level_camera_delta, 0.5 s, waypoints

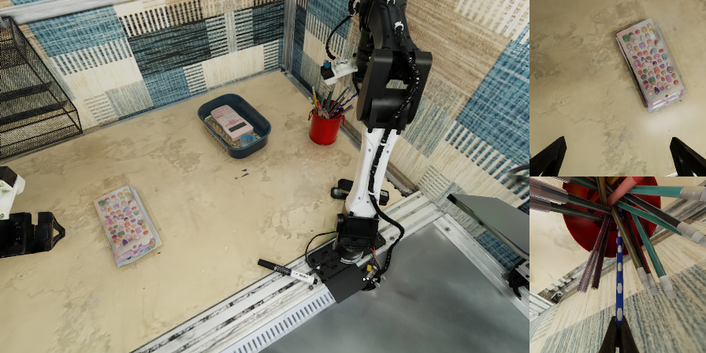R 271 517 667, 12 99 6, 10 -7 99, 4. L -434 497 220, -6 91 41, 99 -1 15, 94. Camera 701, 0 81 58, 100 0 0

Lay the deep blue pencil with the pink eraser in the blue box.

R509384443537500509496 L500500500500500500499
